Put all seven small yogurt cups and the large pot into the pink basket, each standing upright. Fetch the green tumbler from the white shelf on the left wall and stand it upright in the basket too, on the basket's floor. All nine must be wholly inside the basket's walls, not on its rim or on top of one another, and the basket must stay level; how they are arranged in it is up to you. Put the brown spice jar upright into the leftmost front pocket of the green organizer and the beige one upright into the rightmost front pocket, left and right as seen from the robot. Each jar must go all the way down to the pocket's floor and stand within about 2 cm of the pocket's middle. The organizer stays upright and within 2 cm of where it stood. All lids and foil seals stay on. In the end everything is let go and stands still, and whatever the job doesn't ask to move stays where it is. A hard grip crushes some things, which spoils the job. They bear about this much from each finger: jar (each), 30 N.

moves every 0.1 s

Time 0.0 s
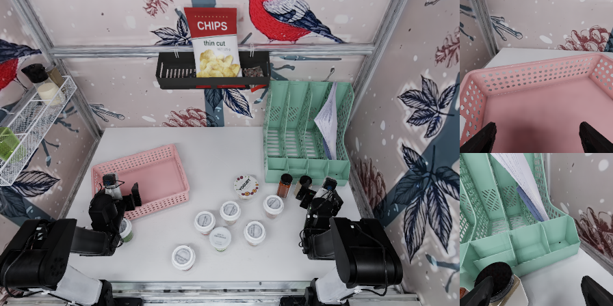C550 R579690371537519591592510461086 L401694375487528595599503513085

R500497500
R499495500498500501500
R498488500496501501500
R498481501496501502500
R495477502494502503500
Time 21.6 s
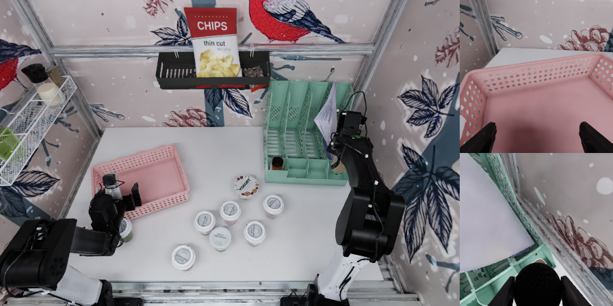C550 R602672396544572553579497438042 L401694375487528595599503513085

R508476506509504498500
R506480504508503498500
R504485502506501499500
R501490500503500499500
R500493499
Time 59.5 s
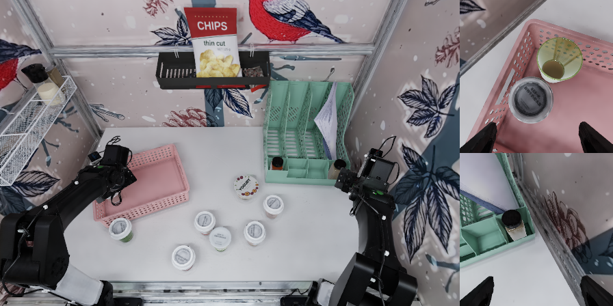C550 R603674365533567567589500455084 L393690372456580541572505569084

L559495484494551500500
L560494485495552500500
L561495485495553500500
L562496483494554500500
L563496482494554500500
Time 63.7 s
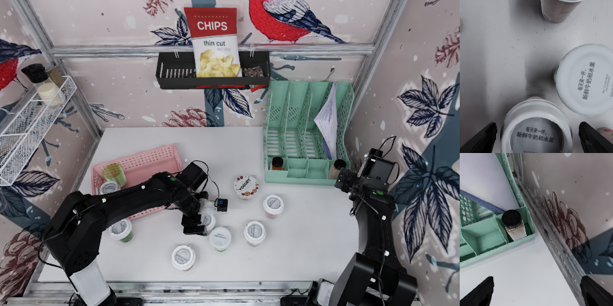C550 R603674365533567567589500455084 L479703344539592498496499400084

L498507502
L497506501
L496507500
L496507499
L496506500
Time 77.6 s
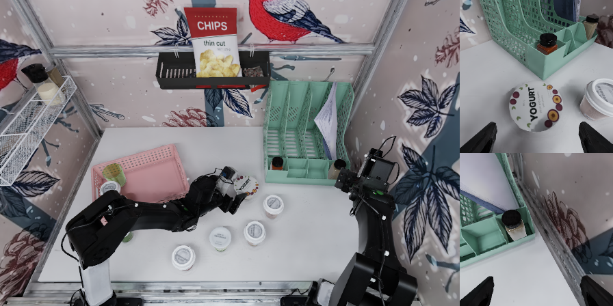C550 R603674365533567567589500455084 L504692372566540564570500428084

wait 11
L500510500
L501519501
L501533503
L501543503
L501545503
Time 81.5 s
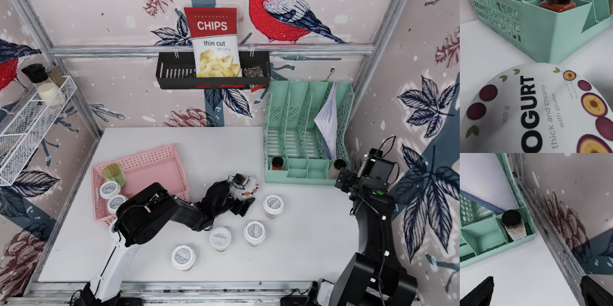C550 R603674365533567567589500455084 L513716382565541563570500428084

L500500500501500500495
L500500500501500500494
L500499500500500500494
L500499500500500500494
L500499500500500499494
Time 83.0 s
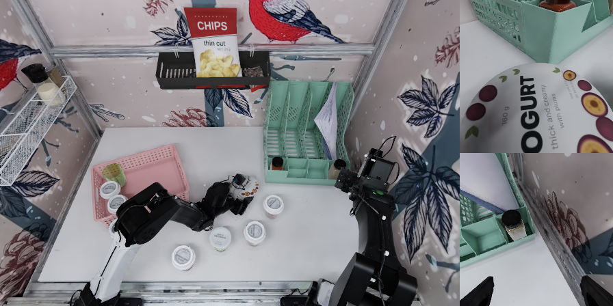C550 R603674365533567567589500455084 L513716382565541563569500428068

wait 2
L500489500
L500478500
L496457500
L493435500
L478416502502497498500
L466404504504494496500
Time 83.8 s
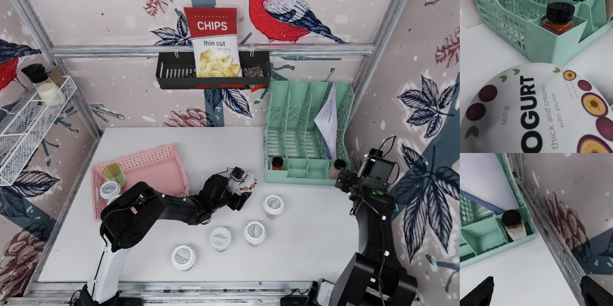C550 R603674365533567567589500455084 L509703382563545563570500429068

L444420505504485496500
L429443505503478498500
L418471504501474499500
L412485505500473499500
L416487507502474498500
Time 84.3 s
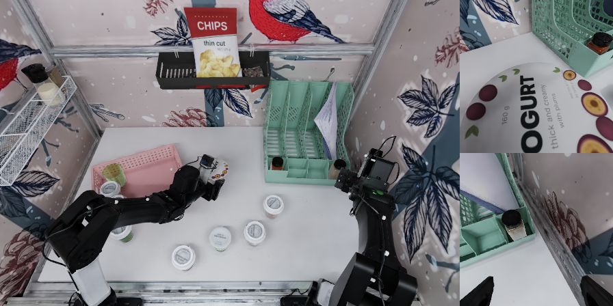C550 R603674365533567567589500455084 L484690383548546575584501446068

L423480508504476497500
L443479507506481496500
L459482506507485495500
L478484504507491495500
L490481503508494495500
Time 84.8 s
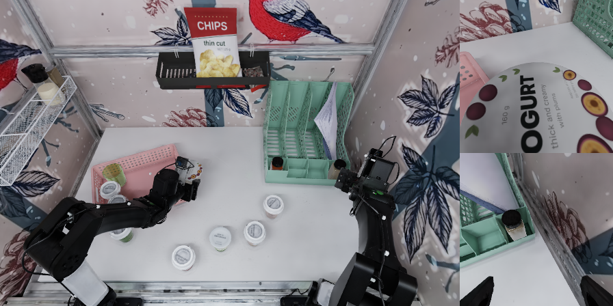C550 R603674365533567567589500455084 L461694384529549582594502466068

L497474505509496495500
L499472506509497495500
L499474505508497495500
L499474504508497495500
L500476504508498495500
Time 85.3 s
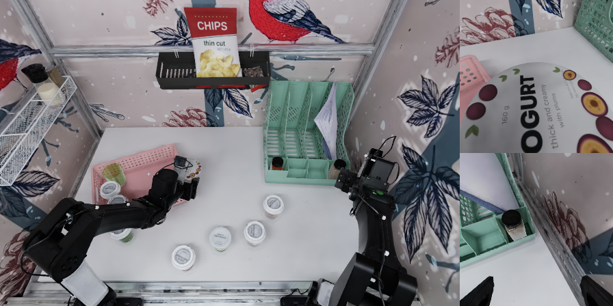C550 R603674365533567567589500455084 L460692384528547584595502468068

L500481503506499496500
L500491501503499498500
hold
L500504499
L499504499
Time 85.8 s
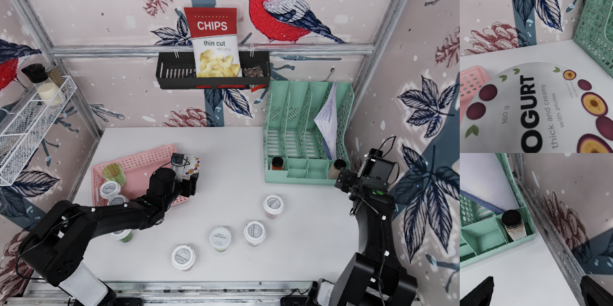C550 R603674365533567567589500455084 L460687385528541587595500470068

L500503499
L500503499
L501503499
L500502499
L500502499
L500502500
L500502500
L500502500
L500502500
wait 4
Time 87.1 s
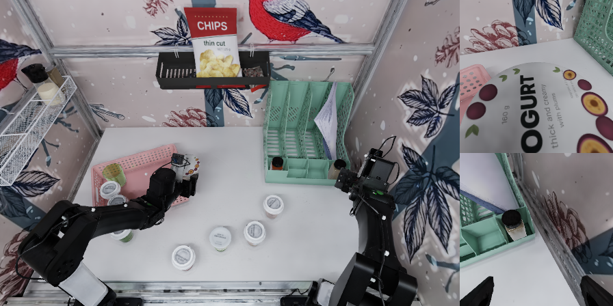C550 R603674365533567567589500455084 L460687385527541587595500470068

hold
L492501508
L484502515
L469505528
L459506538
L455506545501503501500
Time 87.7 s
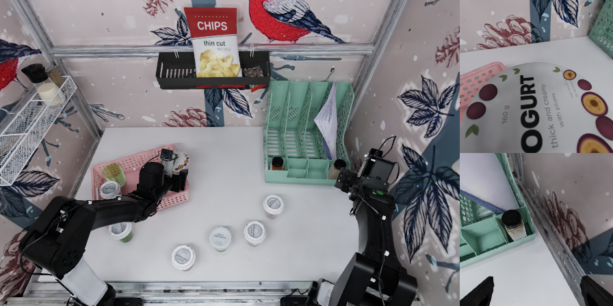C550 R603674365533567567589500455084 L446690393523544587597500474068

L457503547503505500500
L463503545504507500500
L467507542504507500500
L481522530504507500500
L492534520504507500500
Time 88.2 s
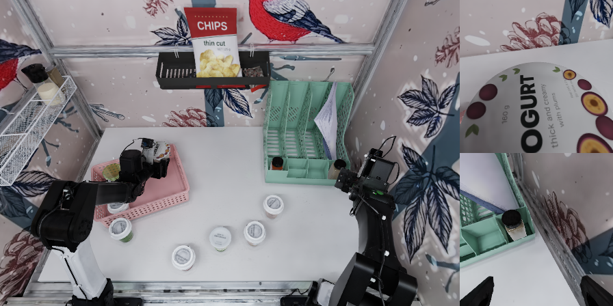C550 R603674365533567567589500455084 L428697409522544587597499476068

L502542510503507500500
L507541506504506500500
L507528505505505500500
L506519503506504500500
L504513502506503500500
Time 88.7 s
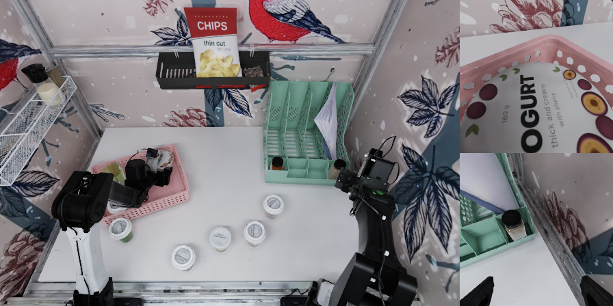C550 R603674365533567567589500455084 L428712410525545586596499472068

L503513501505503500500
L503512499503503500500
L503509498502503500500
L503505498502503500500
L503504498502502500500
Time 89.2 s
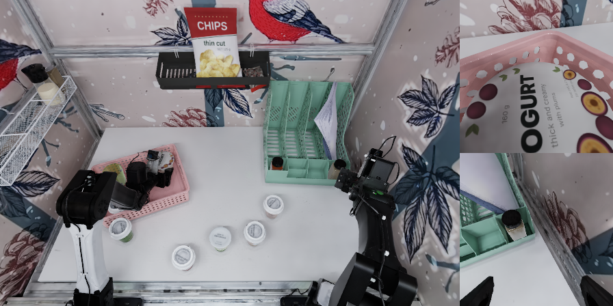C550 R603674365533567567589500455084 L429713411526542587596500472068

L503506498
L503507498
L502507498
L502505498
L501501499
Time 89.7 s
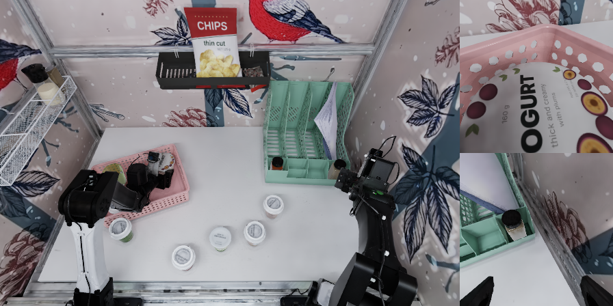C550 R603674365533567567589500455084 L429715410527542587596500471068

hold
hold
hold
hold
hold
L500501500499500500518
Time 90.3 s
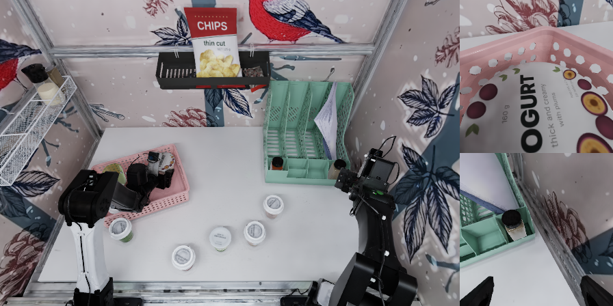C550 R603674365533567567589500455084 L429715410527541587595500470071

L500501500499500500518
L500501500499500500511
L500503499
L500504498
L500504498
L497502493
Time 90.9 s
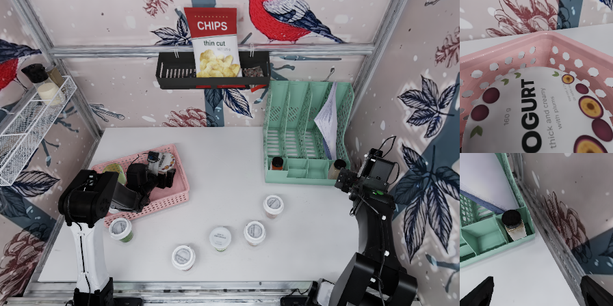C550 R603674365533567567589500455084 L429714410527540588595500470084

L496499487
L495496482
L493490480
L492482483
L492480484
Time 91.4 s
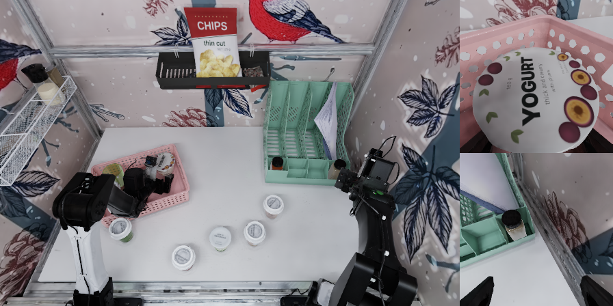C550 R603674365533567567589500455084 L428715404527543586595500470084

L494473486
L495468487
L495463488
L495461489
L494472483496499501500
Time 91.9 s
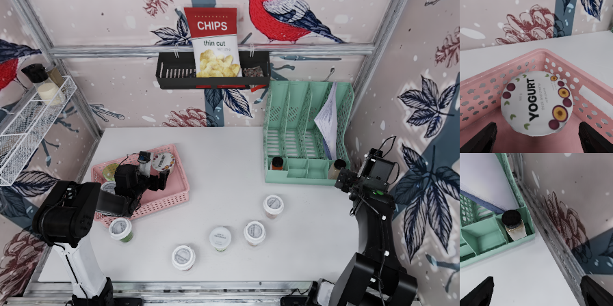C550 R603674365533567567589500455084 L426700401527539588595501470084

L492484477491497501500
L487495460484494502500
L482499446479492503500
L478499437477490503500
L476500434476488503500
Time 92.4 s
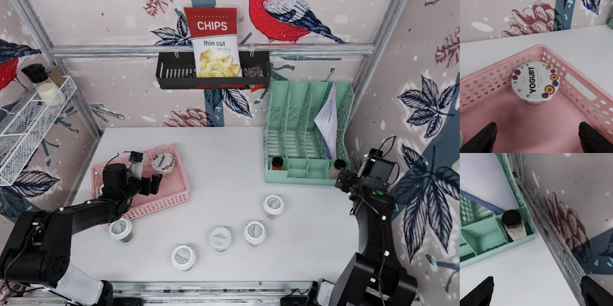C550 R603674365533567567589500455084 L424692388524549584596499473084

L475506432473487503500
L475512429471487503500
L474513427470487503500
L474512425470487503500
L474508423470487503500
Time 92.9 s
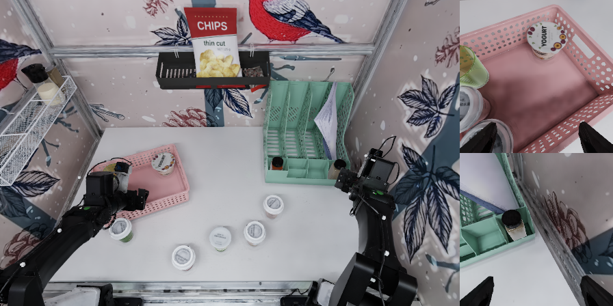C550 R603674365533567567589500455084 L416689366513569571599497485084

L475502423471487503500
L476499426472487503500
L478499427473487504500
L481502437476489503500
L484503446479491503500
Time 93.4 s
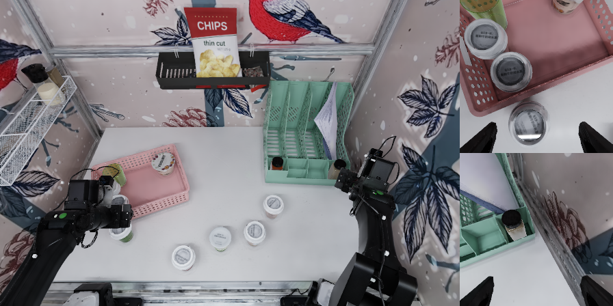C550 R603674365533567567589500455084 L408686341502587550600498499084

L489503462485493502500
L493502475490496502500
L495500485495497501500
L496498490497497501500
L496497493499497501500
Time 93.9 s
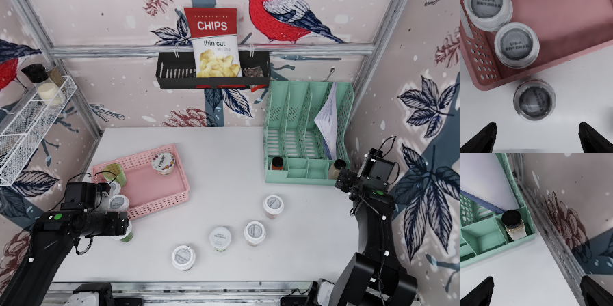C550 R603674365533567567589500455084 L407687335500591541600499502084

L497496494
L497496496
L497498498
L498500499
hold
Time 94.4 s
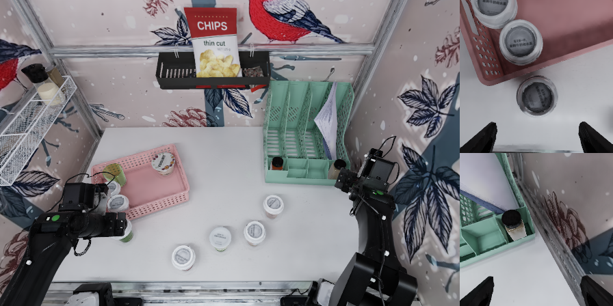C550 R603674365533567567589500455084 L406686334498591541600500504084

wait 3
L500508504
L500517507
L500528511
L500537513
L500533513
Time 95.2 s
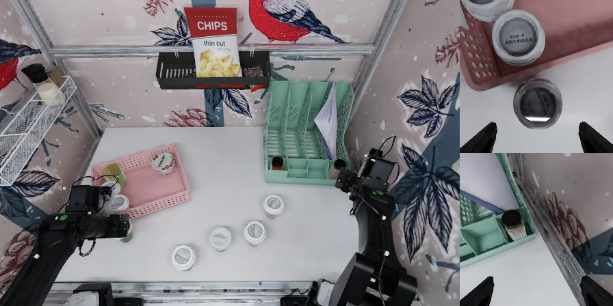C550 R603674365533567567589500455084 L406694335498592538600500505084

L500526513
L500521512503501501500
L500521510
L500522507
L501521506
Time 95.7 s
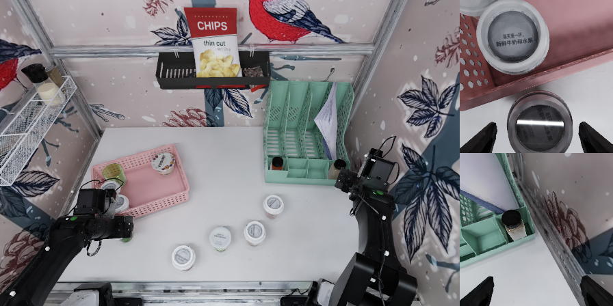C550 R603674365533567567589500455084 L405701338498592540600500505084

L501515505
L501510504
L501507502
L501507500
L501508498
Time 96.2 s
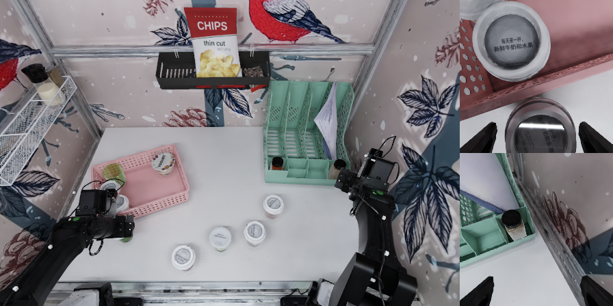C550 R603674365533567567589500455084 L405703340498591542600501505084

L501508498
L501507498
L501504499
hold
hold
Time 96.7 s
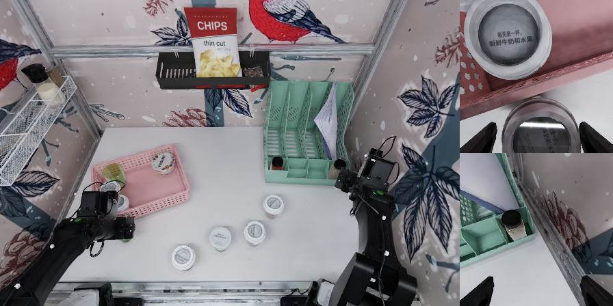C550 R603674365533567567589500455084 L405705339498591540600501505084

hold
hold
L500500499500500500495
L500500500500500500495
L500500500500500500494
L500499500500500500494
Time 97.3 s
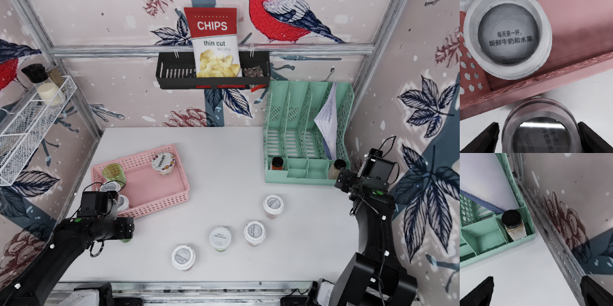C550 R603674365533567567589500455084 L405705339498591540600501505078

L500500500500500500494
L500500500500500500494
L500499500500500500494
L500500500500500500494
L500500500500500500494
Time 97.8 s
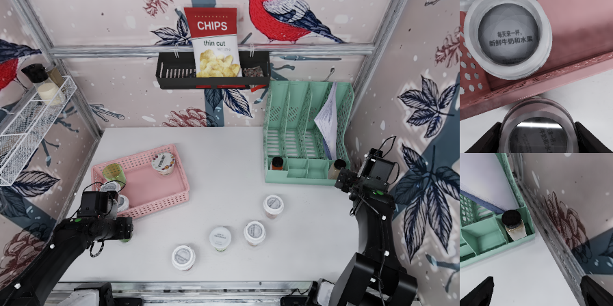C550 R603674365533567567589500455084 L405705339498591540600501505071

L500499500500500500495
L500499500500500500495
L500500500500500500507
hold
hold
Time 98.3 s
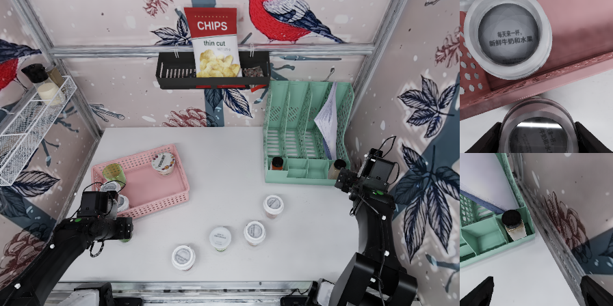C550 R603674365533567567589500455084 L405705339498591540600501505071

hold
L500489500
L500478499
L499455499
L499434501
L498424503
L498427499
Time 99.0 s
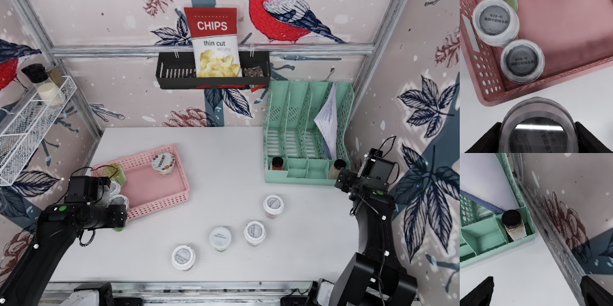C550 R603674365533567567589500455084 L405684342497590544600501505071

L499449498497499499500
L499468501495496499500
L499485507494488499500
L499489515496480499500
L498489531499470499500
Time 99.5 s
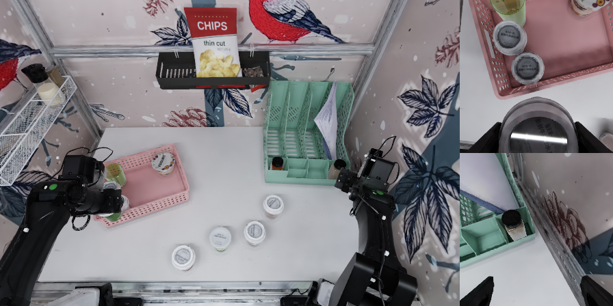C550 R603674365533567567589500455084 L405674345494592538599501514071

L495490544502461500500
L493493555503454500500
L491496560504450501500
L490495562505448501500
L490495560505447502500
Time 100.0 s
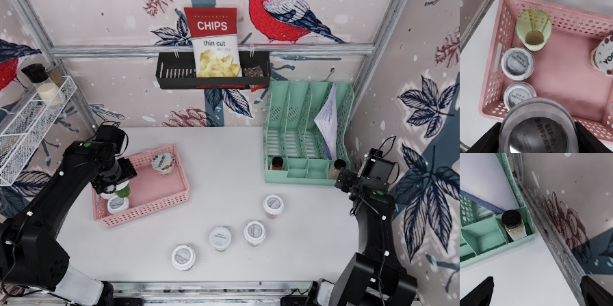C550 R603674365533567567589500455084 L405674368476593529579502561071

L490495550504452502500
L491496539503457502500
L491502521501467502500
L492507509499475503500
L493507498498484503500
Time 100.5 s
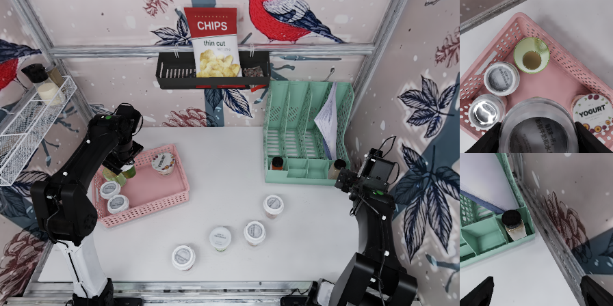C550 R603674365533567567589500455084 L404675385467592521549498587071

L494503496498490503500
L495498496499494503500
L496497498499496503500
L496497498499498503500
L496498499499498503500
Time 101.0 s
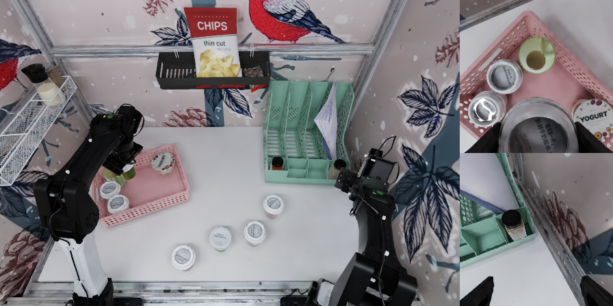C550 R603674365533567567589500455084 L404676384465592518542498591071

L496499498499499503500
L498500499
hold
hold
hold
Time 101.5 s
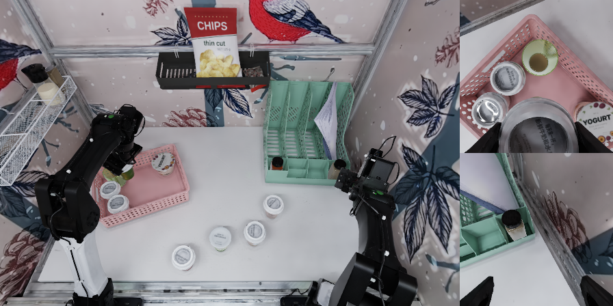C550 R603674365533567567589500455084 L403676384462591516541500591071

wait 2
L500509500
L500519500
L501539499500502500500
L502553499501503500500
L503552502503503499500
L504542508507503499500
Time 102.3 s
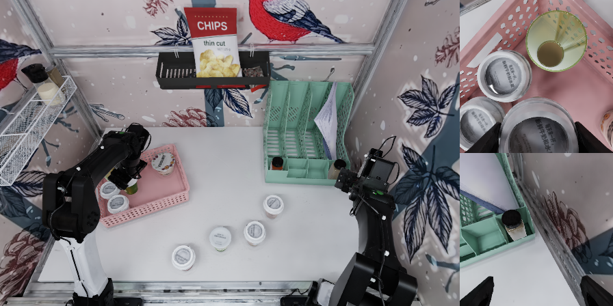C550 R603674365533567567589500455084 L403694380461592510541508591071

L504526513509502499500
L503519512507502499500
L503515509505502499500
L502518505503501499500
L501516500
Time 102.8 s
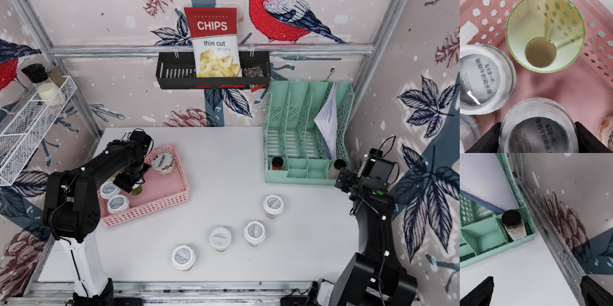C550 R603674365533567567589500455084 L404701383462591517542500591071

L501512499
L501507499
L501506499
L501506498
L501506498
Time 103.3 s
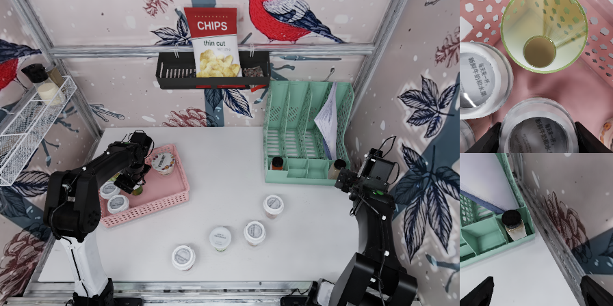C550 R603674365533567567589500455084 L404703383462591518542500591071

L501505497
L501504498
L501502499
hold
hold
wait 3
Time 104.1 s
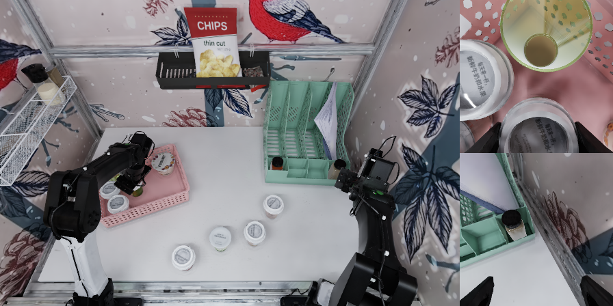C550 R603674365533567567589500455084 L404704383462591517543500590071

hold
L500501499500500500514
L500501499500500500509
hold
L501498502
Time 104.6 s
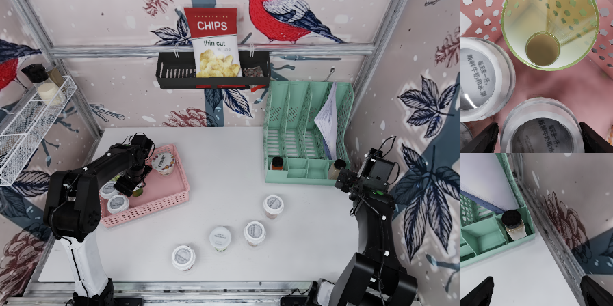C550 R603674365533567567589500455084 L404705382462591517543501590081

L501497502
L501497502
L501497502
L500488502
L500478502
L501464500
L501455497
L506460488500507500505
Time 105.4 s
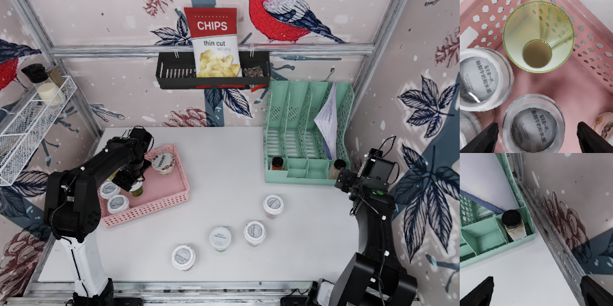C550 R603674365533567567589500455084 L405698384462591518544500590081

L510467479500513500505
L520478465499525500500
L527487456498534500500
L534492453499542500500
L538491457501546499500
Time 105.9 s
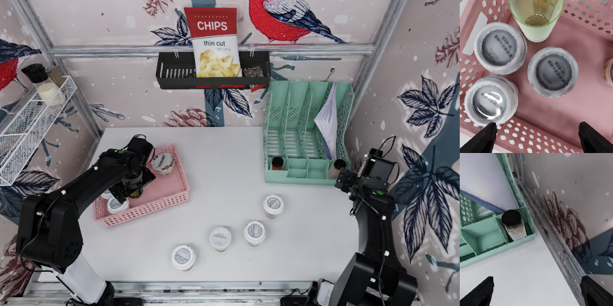C550 R603674365533567567589500455084 L412692369469592524568504573084

L540490460502548499500
L541491460502549499500
L542493458502549499500
L542494456502549499500
L542494454501549499500
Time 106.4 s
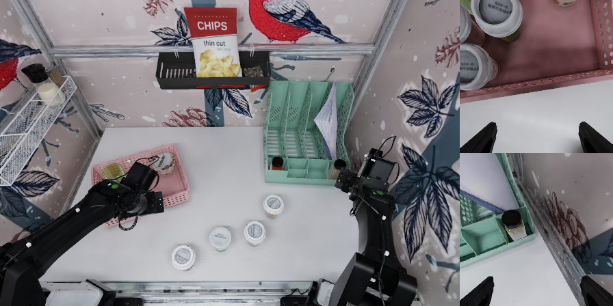C550 R603674365533567567589500455084 L429689348492592538599502514084

L541494454501549499500
L541495452500549499500
L539498448499548499500
L539499446499548500500
L538499446499548500500
